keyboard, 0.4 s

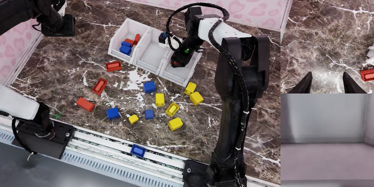R 161 688 491, -23 97 12, 46 0 89, 56. L -276 563 524, -1 92 40, 100 0 2, 52. Camera 714, 0 90 43, 100 -1 0

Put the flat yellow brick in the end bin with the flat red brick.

R> r44 x1 L> x1
